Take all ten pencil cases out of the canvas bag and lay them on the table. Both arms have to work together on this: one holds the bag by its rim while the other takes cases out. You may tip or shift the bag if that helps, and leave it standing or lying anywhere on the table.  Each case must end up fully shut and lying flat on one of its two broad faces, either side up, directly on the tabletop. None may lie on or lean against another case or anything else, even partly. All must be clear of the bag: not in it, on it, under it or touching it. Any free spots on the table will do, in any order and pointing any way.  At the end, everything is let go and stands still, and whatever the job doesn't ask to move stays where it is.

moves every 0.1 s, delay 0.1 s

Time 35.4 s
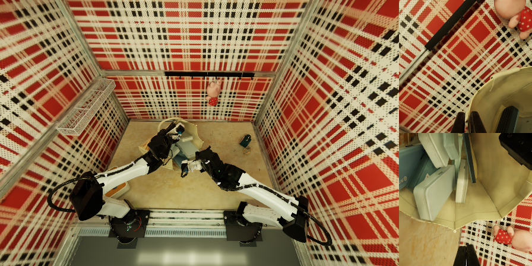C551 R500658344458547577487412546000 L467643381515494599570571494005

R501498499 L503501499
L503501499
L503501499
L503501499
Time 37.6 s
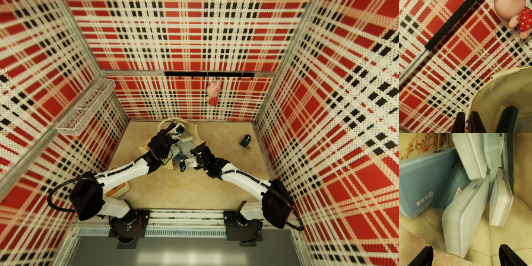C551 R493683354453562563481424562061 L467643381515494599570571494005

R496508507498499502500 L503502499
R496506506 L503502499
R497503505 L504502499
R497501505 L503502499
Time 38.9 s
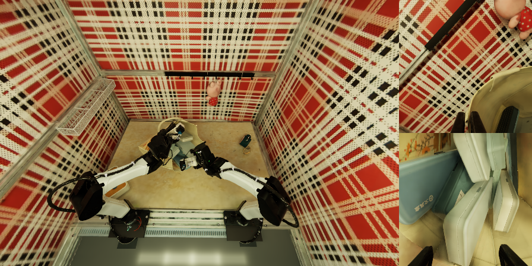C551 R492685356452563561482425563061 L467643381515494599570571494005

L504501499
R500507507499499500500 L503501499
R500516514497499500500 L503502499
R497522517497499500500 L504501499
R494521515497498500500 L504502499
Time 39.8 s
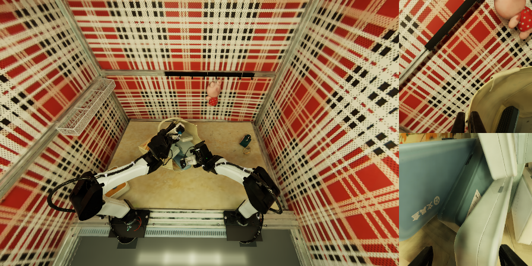C551 R491697363452568556480429568061 L467643381515494599570571494005

R495492504502499502500 L503501499
R497492503 L503502499
R497494502501500501482 L503501499
R498495502501500501482 L504502499
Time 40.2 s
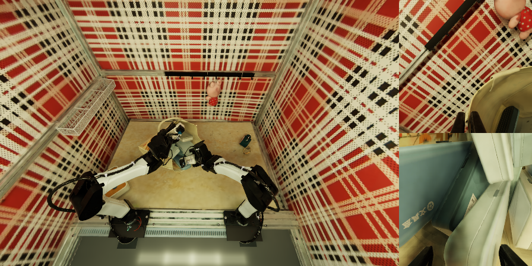C551 R490697364451566557481428567058 L467643381515494599570571494005

R499496501501500501490 L504501499
R499498501 L503502499
L503502499
L504501499
R498494504505501503494 L504501499
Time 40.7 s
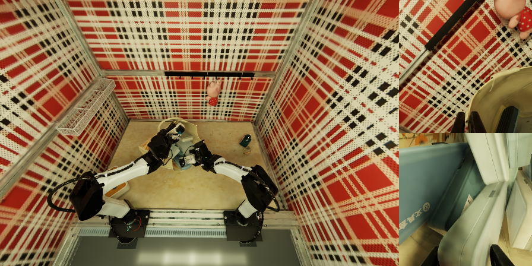C551 R489696364451565557481428566044 L467643381515494599570571494005

R498489508510503506494 L503502499
R497486512515504508491 L503502499
R498484514518505510493 L504502499
R498484513515505508461 L504502499
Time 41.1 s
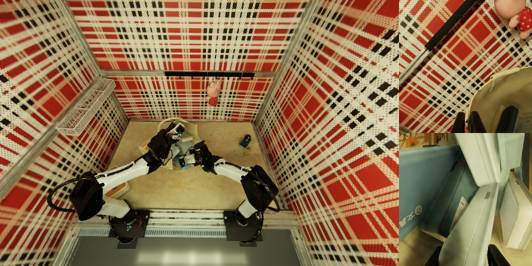C551 R489695365448560561485423562039 L467642381515494599570571494005

R500484513512505506462 L504501498
R500486510509505504464 L506502498
R501492506506503503466 L507502497499503500496
R501498502503502501467 L507502497499503500496
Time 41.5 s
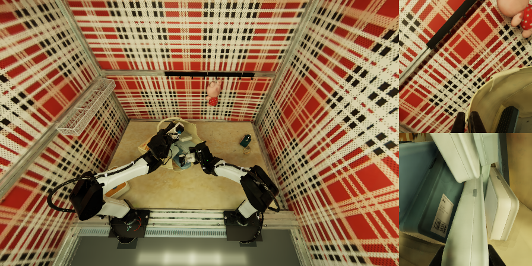C551 R488691369447550569491416554032 L466642382514494599570571495005

R501503499501501500470 L508502497499503500496
R501504499501501500470 L508502497499503500496
R501503499501501500470 L507502497499503500496
R503492490500504497490 L507502497499503500496
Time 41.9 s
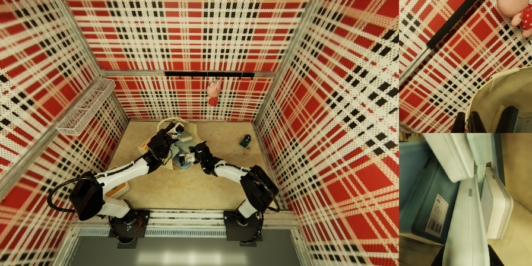C551 R488690369447549570492416553031 L466642382514494599570571495005

R504480482499507494490 L507501497499503500496
R510466467498509493490 L507501497499503500496
R516456457497511494490 L507502497499503500496
R525454450497511497490 L507501497499503500496
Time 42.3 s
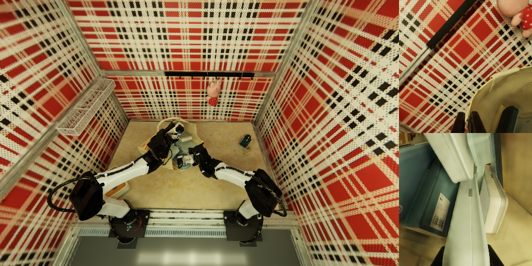C551 R488686363453551572490416553031 L466643382514494599570571495005

R531456449498512498490 L507502497499503500496
R537459449498511501490 L507502497499503500496
R539461450498510503490 L507501497499503500496
R531472468499509502490 L507501497499503500496
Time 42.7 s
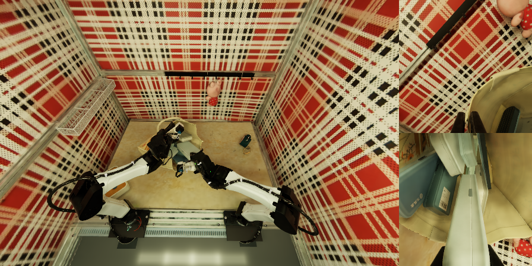C551 R494671345456550575493415553031 L466643382514494599570571495005

R523486485498508501490 L507502497499503500496
R515497499498507498490 L507502497499503500496
R510499501498505498490 L507502497499503500496
R507496501499504500490 L507502497499503500496
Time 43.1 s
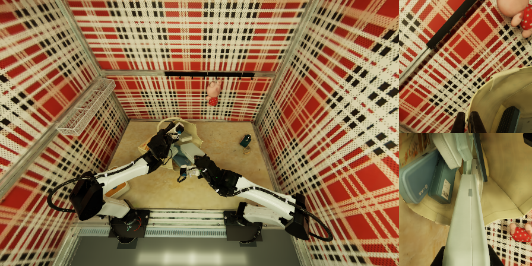C551 R499667339459550576496415553031 L466643382514494599570571495005

R505493501500503501490 L507501497499503500496
R504492501 L507502497499503500496
R502492501 L507501497499503500496
R501494500 L507502497499503500496
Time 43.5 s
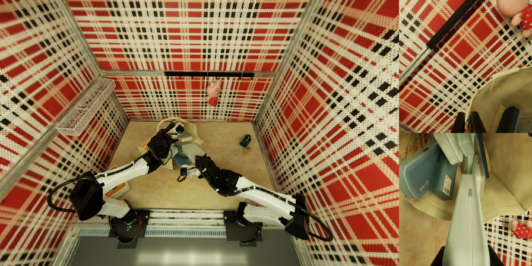C551 R500667339461551577497416554031 L466643382514494599570571495005

R501496500 L507501497499503500496
R501497500 L507502497499503500496
R501498500 L507502497499503500496
L507502497499503500496
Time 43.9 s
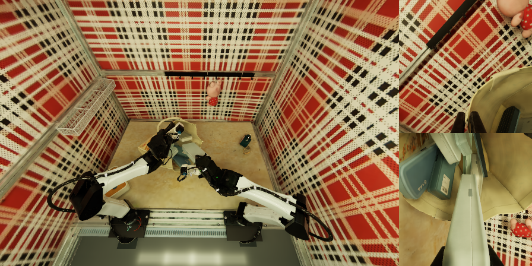C551 R500666339461550577498416554031 L466643382514494599570571495005

L507502497499503500496
L507501497499503500496
L507501497499503500496
L507501497499503500496
R509492492501502501490 L507502497499503500496
R518484483502504502490 L507503497499503500496
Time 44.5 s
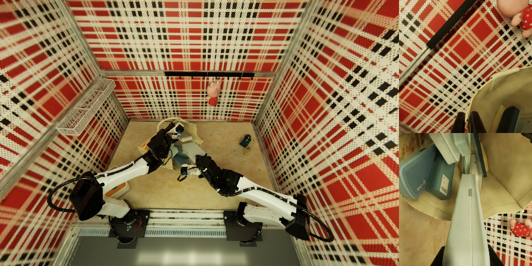C551 R501666339461550578498416553031 L466643382514494599570571495005

R528477477503506503490 L507505497499503500496
R523483483502505503490 L507504497499503500496
R531494493501511500490 L507506497499503500496
R539506500499515497490 L507507497499503500496
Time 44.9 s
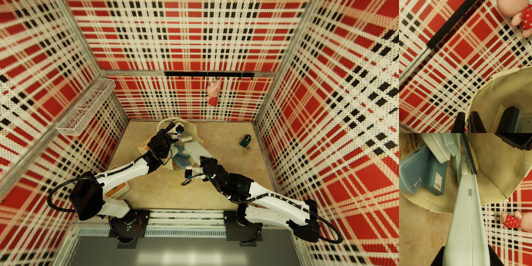C551 R507658333460544580505413550031 L466643382514494599570571495005

R544511500498517496490 L507507497499503500496
R547517502498519496490 L507507497499503500496
R548525506497521495490 L507507498499503501496
R542531508496519493490 L507507498499503501496
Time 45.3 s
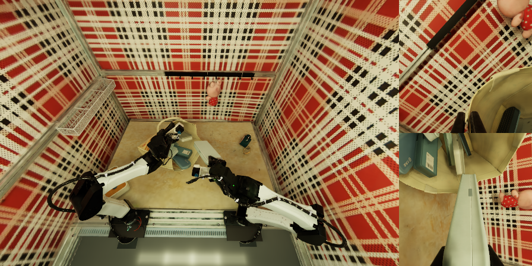C551 R518657333471543585513413548031 L466642382514493599571571495005

R542537509494520491490 L507507498499503501496
R541537507494520492490 L507508498499503501496
R536533506495518493490 L507507498499503501496
R538534504495519492490 L507507498498503501496
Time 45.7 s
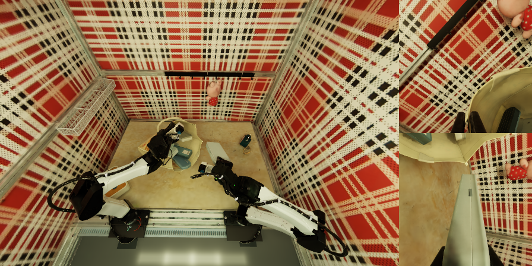C551 R529664336489548587519415549031 L466642382514493599571571495005

R540535504495520492490 L507507498498503501496
R537533503495518492490 L507507498498503501496
R540534501495519492490 L507508498498503501496
R541534500495520492490 L507507498498503501496
